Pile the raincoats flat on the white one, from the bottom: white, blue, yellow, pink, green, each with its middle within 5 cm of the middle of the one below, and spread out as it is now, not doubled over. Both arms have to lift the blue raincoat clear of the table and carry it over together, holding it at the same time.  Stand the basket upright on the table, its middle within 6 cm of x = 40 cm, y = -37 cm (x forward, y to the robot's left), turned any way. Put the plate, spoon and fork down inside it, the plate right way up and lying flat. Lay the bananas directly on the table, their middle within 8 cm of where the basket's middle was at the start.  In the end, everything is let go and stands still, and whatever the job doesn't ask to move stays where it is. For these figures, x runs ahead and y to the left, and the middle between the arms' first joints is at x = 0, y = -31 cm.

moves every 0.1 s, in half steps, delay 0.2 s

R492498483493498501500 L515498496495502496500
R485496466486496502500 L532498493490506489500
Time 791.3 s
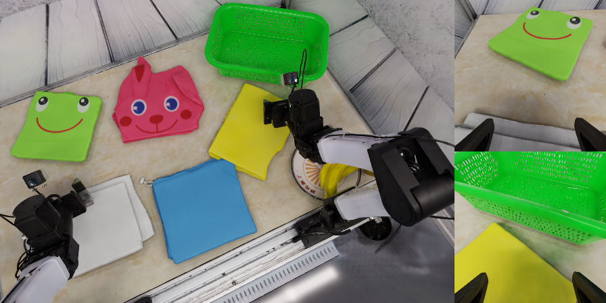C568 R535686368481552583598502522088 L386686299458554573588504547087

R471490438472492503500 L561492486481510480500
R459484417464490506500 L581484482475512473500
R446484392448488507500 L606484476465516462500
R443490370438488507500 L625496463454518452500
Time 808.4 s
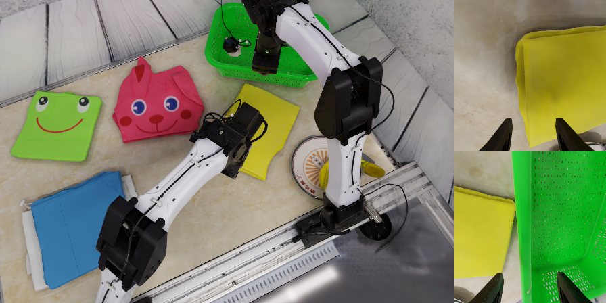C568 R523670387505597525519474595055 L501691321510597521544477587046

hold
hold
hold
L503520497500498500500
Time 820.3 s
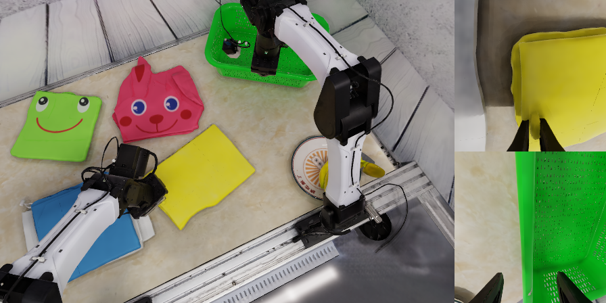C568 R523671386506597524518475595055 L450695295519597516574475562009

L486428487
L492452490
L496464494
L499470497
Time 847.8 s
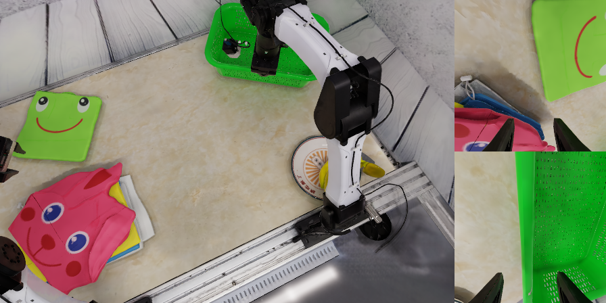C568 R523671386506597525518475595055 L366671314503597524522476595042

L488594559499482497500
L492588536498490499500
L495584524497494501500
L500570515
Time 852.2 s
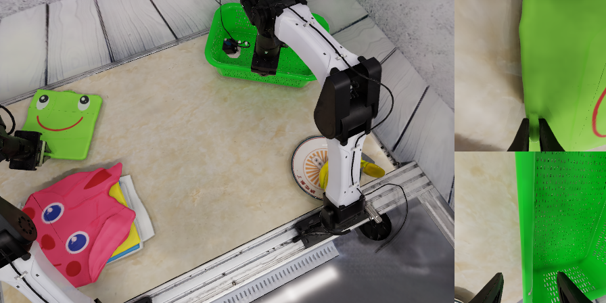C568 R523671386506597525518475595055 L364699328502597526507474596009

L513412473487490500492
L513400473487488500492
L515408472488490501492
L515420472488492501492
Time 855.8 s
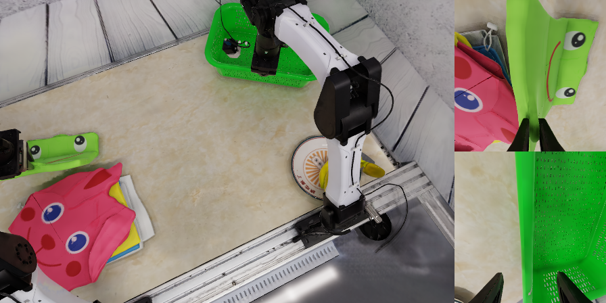C568 R523671386506597525518475595055 L378666306498600507477492597009

L566476396488474497492
L566482396490476498492
L566496394490478498492
L566504396490480498492
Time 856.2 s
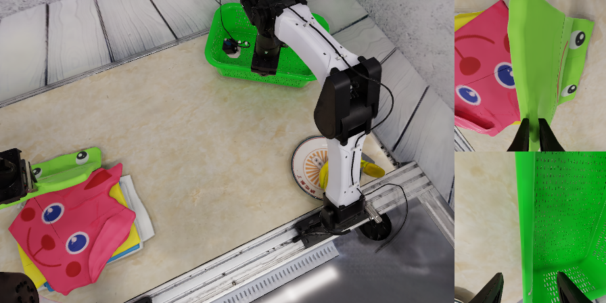C568 R523671386506597525518475595055 L388660291499600504465496593009

L564510399490482498492
L563516401490484498492
L560532404496486500492
L556548407499486502492
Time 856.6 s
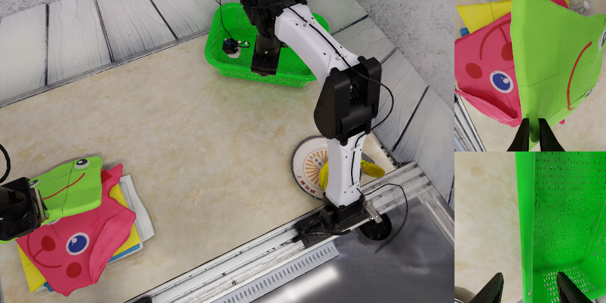C568 R523671386506597525518475595055 L399658276498600504457495590009

L548562419503488503492
L539568434505490504492
L530570450505492504492
L526570457505492504492
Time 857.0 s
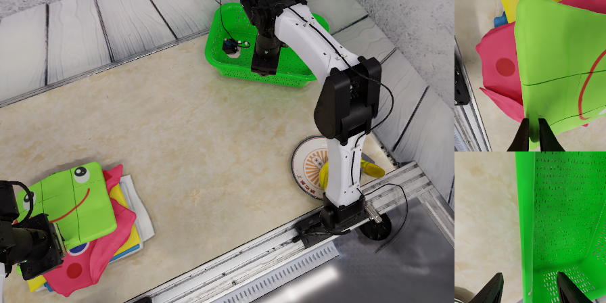C568 R523671386506597525518475595055 L408665260496600508453491588009

L520562465503492503492
L519556469502494505492
L508538482498494504492
L503524488496494500492
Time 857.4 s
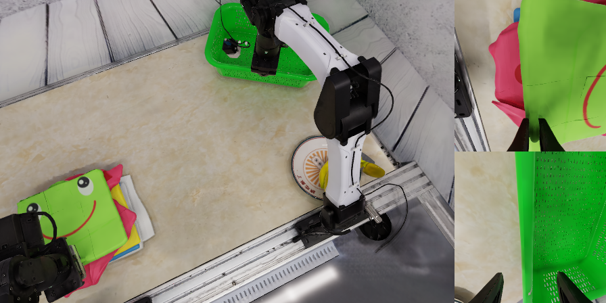C568 R523671386506597525518475595055 L413674253493599514452485586009

L498514495492496498534
L498514495492496498534
L499514493492496498524
L499514493490496498500
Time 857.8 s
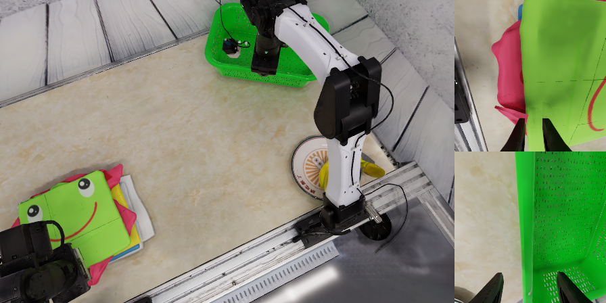C568 R523671386506597525518475595055 L414676252491598517451481585030

L499512493492498498500
L501510494494498499500
L501492494
L503476495
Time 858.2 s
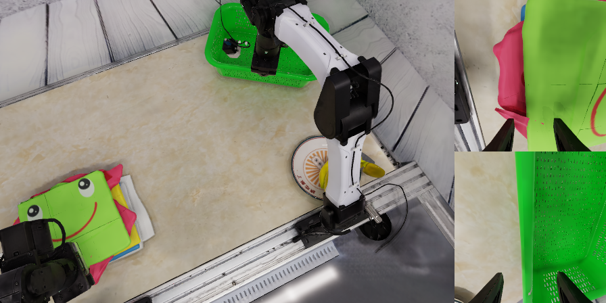C568 R523671386506597525518475595055 L414678252492599514450484585042

L503456493
L505438494
L506438492
L509446486
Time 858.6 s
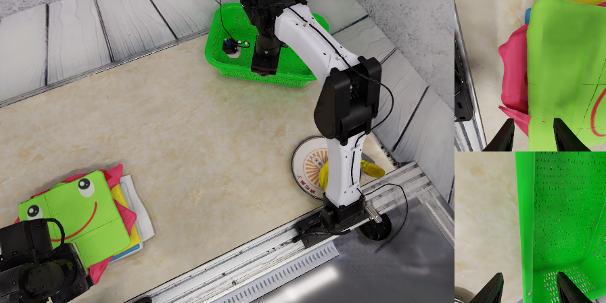C568 R523671386506597525518475595055 L414675251492599513449485585042

L507466485
L506480487
L506488492
L504490495
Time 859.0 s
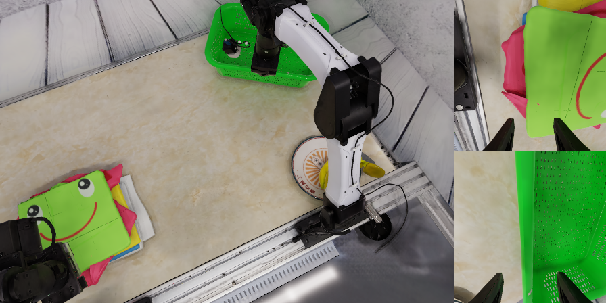C568 R523671386506597525518475595055 L414668251491599514449484584042

L503488497
L503488499
L503490499
L500494500
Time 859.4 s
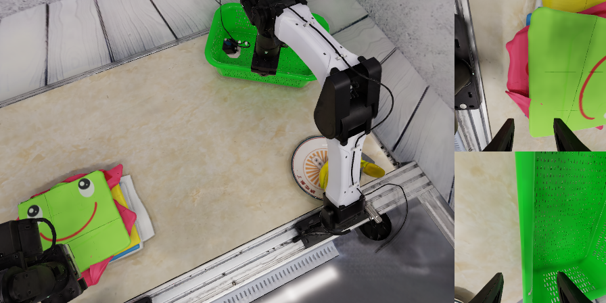C568 R523671386506597525518475595055 L415668250492599513449485585042

hold
hold
hold
hold
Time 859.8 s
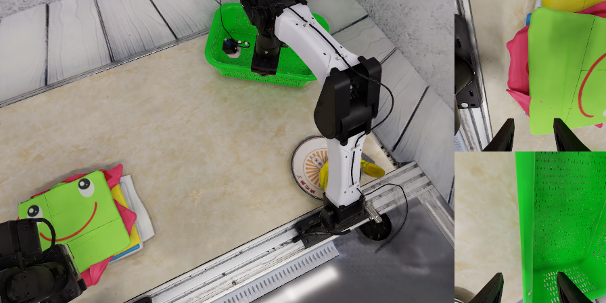C568 R523671386506597525518475595055 L415667250492599513449485585042

R501520503
R504538506
R504560511
R501568516
R501562522
R500560524
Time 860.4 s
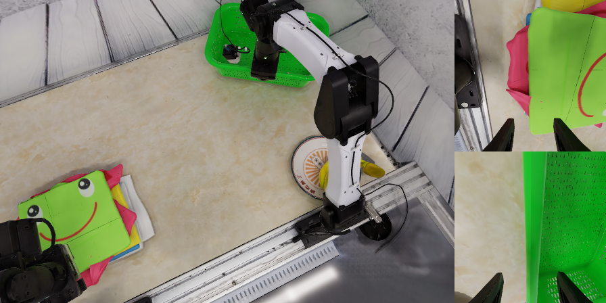C568 R523677386506597523518476595055 L415667250492599513449485585042

R499546522
R498536514
R498530508496498498460
R500528504495498497460
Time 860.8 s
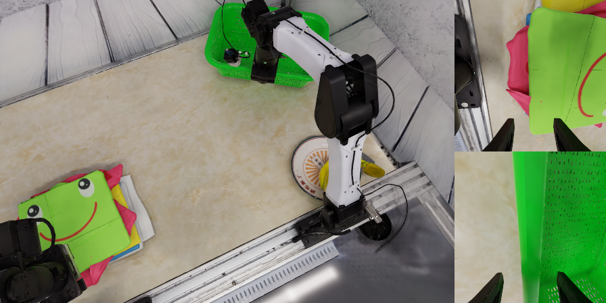C568 R523682388505596526519474595055 L415667250492599513449485585042

R501528503495498497465
R501526503495498497483
R501526503495498497484
R501524503495498497484
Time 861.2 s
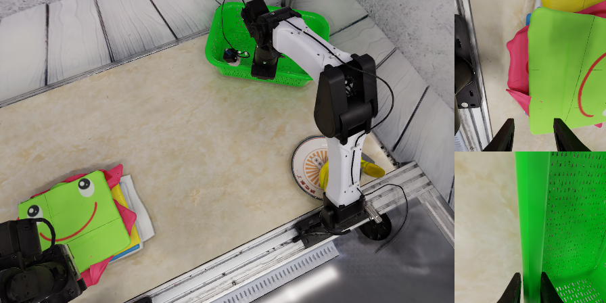C568 R523682388505596526518473595018 L415667250492599513449485585042

R498510495
R495494487
R491480481496496498490
R490466473496496498490
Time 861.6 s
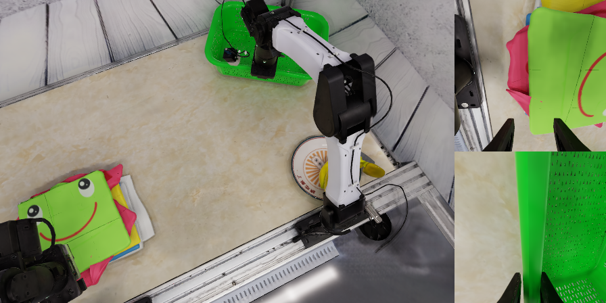C568 R523682389505596526518473595018 L415667250492599513450485585042

R493466477
R492468479
R492470483
R493472486
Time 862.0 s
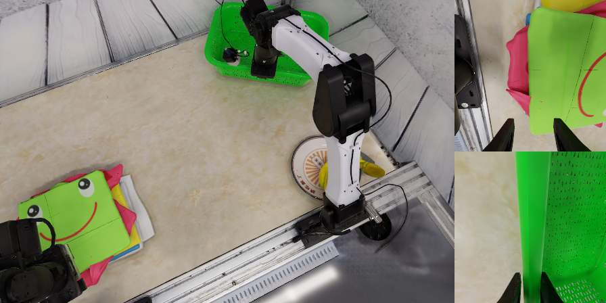C568 R523681388506597525518474595018 L415667250492599513450485585042

R493472486
R493472486
R494474489
R497476492
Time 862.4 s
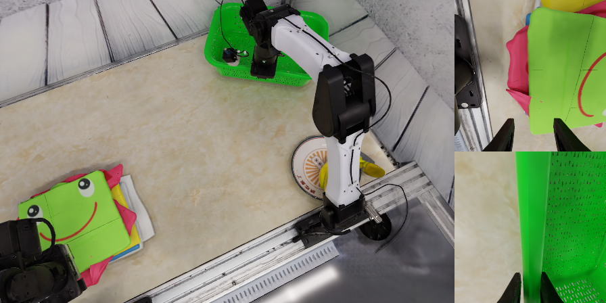C568 R522681388506597524517475595018 L415667250492599513450485585042

R500478496
R500482500
R500486504
R498490510
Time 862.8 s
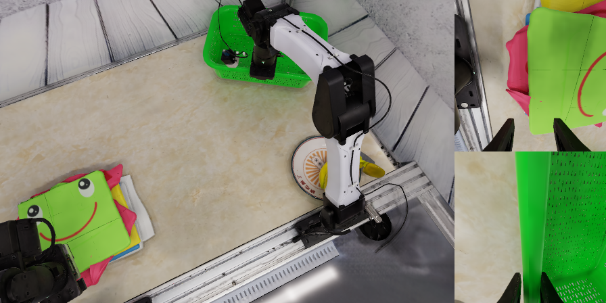C568 R522680385507597522516477596018 L415667250492599513450485585042

R497492512505500503490
R496492514505500503490
R496492514505500503490
R497492512505500503490
R497494512
R498496510
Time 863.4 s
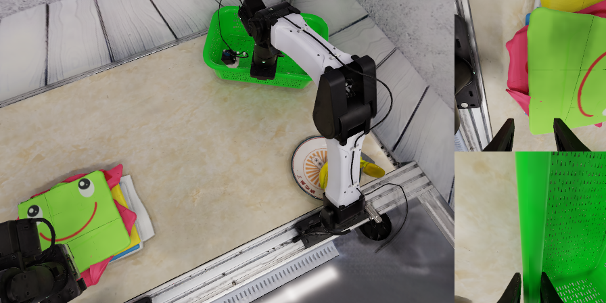C568 R522679384506597522516478596018 L415667250492599513450485585042

R498496508
R499496506
hold
hold
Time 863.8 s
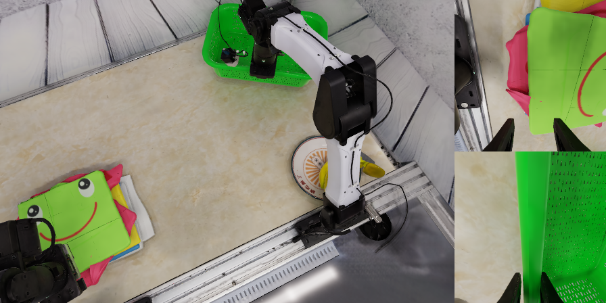C568 R521678385505597523516476596018 L415667250492599513450485585042

hold
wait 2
R490494482500498500490 L514496504502512496500
R478486466500494500490 L524494509503524493500
R461482431500490500490 L544492518509546489500
